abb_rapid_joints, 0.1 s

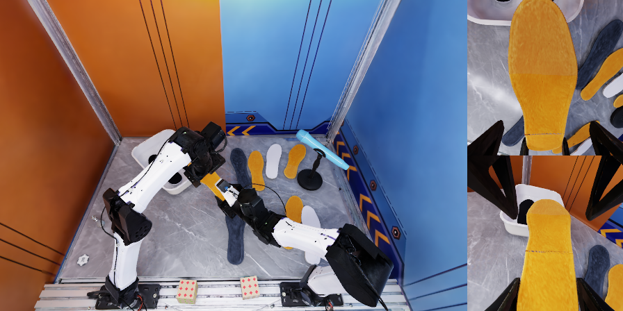R joints 47 80 36 25 8 -12, 301 -17 172, 74 58 -33, 66 -71 25, 57. L joints -39 120 130 -86 -7 -81, 352 40 219, 27 -5 -96, 65 -73 22, 90. Camera -129 -56 878, 65 0 -76, -1 -100 -1
T_ROB_R: MoveAbsJ [46.5,79.7,35.6,24.5,7.5,-11.9], vmax, fine, tool0;
T_ROB_R: g_MoveTo 57.2;
T_ROB_L: MoveAbsJ [-39.4,120.0,130.4,-85.9,-7.1,-80.7], vmax, fine, tool0;
T_ROB_L: g_MoveTo 90.3;

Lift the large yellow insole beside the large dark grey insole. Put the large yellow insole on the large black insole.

T_ROB_R: MoveAbsJ [46.5,79.4,35.4,24.2,7.5,-11.6], vmax, fine, tool0;
T_ROB_R: g_MoveTo 38.7;
T_ROB_L: g_MoveTo 91.2;
